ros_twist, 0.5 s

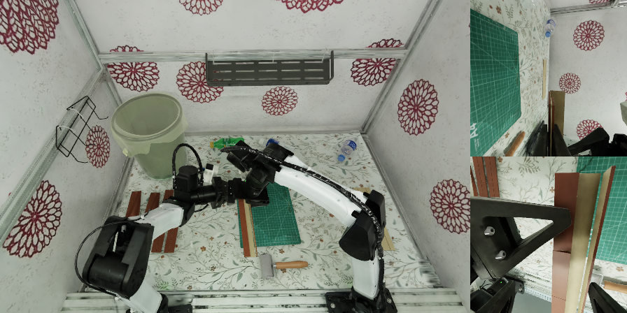R 273 34 198, 5 31 -95, 1 -95 -30, 76. L 338 43 172, 26 -93 -26, 1 -27 96, 4. Camera -104 68 878, 64 -3 -77, -7 -100 -2

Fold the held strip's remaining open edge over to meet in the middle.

right_twist: {linear: {x: 0.000, y: -0.001, z: 0.001}, angular: {x: 0.00, y: 0.00, z: 0.00}}
right_gripper: {position: 0.076}
left_twist: {linear: {x: 0.001, y: -0.001, z: 0.000}, angular: {x: 0.00, y: 0.00, z: 0.00}}
left_gripper: {position: 0.000}
